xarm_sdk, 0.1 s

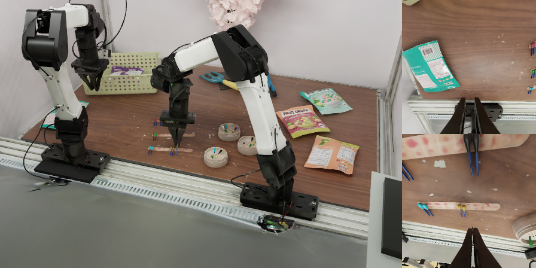R 126 28 45, -20 -1 -98, 23 -97 -4, 5. L 211 343 141, 4 0 -100, 0 -100 0, 15. Camera -916 -390 828, 79 26 -56, 31 -95 0
right.set_servo_cartesian([125.8, 27.6, 45.1, -177.6, 11.2, 13.6])
right.set_gripper_position(43)
left.set_servo_cartesian([211.5, 343.2, 141.1, -179.9, -2.5, -0.2])
left.set_gripper_position(136)

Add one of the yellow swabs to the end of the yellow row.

right.set_servo_cartesian([130.8, 30.2, 36.6, -178.6, 10.1, 12.2])
right.set_gripper_position(15)
left.set_servo_cartesian([211.7, 343.1, 141.2, -179.9, -2.5, -0.3])
left.set_gripper_position(146)
